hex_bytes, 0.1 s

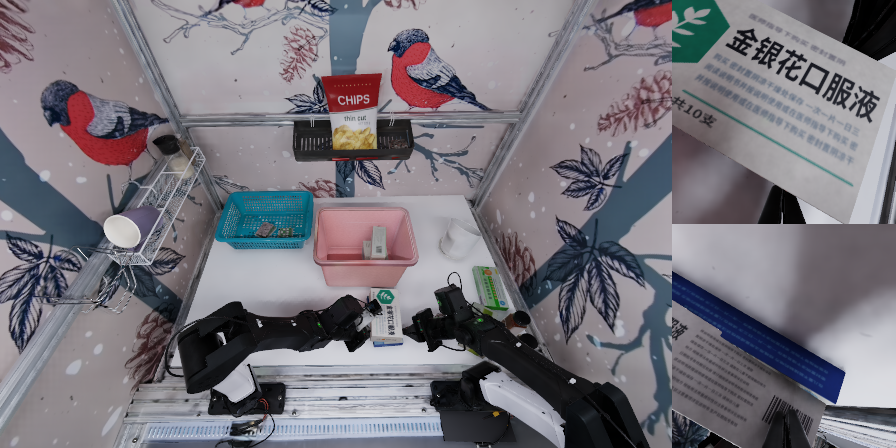R 204 829 285, -65 74 19, 27 46 -85, 0. L 89 836 289, 64 73 22, 43 -10 -90, 0. Camera 886, 0 76 65, 100 0 0

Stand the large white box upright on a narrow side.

7E07F47CF7D680080FFFF8007FC7DD8017E17F9FFF
